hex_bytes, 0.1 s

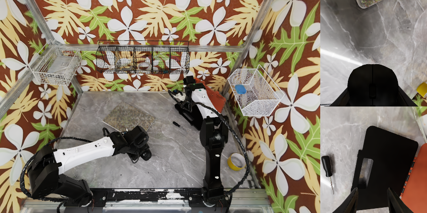R 180 749 615, 5 94 33, 61 -29 74, 44. L -84 785 328, 33 91 24, 74 -40 54, 57. Camera 882, 1 78 63, 100 -1 0

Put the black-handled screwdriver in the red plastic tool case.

80C77285A8767AC7FA868800800800800800800AE1
